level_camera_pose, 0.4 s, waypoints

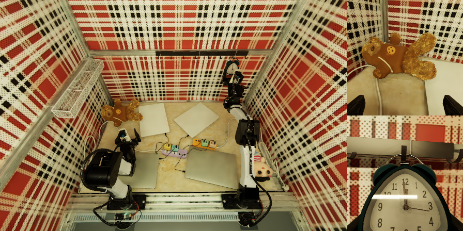R 390 547 832, 4 -46 89, 100 -5 -7, 85. L -289 753 477, -30 5 95, 95 -7 31, 93. Camera 890, 0 77 63, 100 0 0
R597637458504454589600495493085 L428688369470505595595493531093

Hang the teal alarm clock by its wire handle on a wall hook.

R597638459505448585600498493045
